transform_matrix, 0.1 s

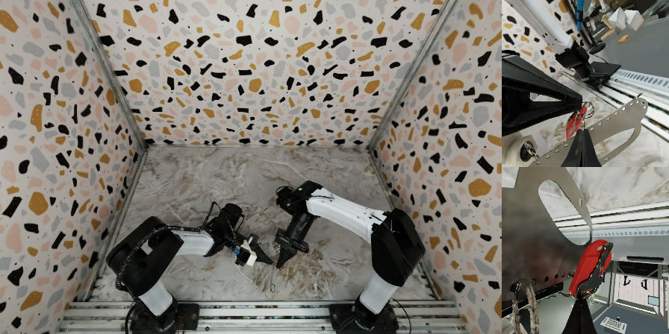R 115 -40 150, -65 45 -62, -45 -88 -16, 2. L 130 -11 127, -48 -87 -14, -73 48 -49, 1. Camera -121 57 875, 64 -1 -76, 0 -100 2
right matrix: 0.619 -0.448 -0.645 0.115 -0.172 -0.879 0.445 -0.040 -0.767 -0.164 -0.621 0.150; gripper: 0.002
left matrix: -0.492 -0.728 -0.478 0.130 0.137 0.477 -0.868 -0.011 0.859 -0.493 -0.135 0.127; gripper: 0.001

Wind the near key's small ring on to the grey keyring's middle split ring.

right matrix: 0.641 -0.435 -0.633 0.117 -0.173 -0.885 0.433 -0.040 -0.748 -0.168 -0.642 0.145; gripper: 0.000
left matrix: -0.601 -0.644 -0.473 0.134 0.204 0.449 -0.870 -0.012 0.772 -0.620 -0.138 0.129; gripper: 0.000
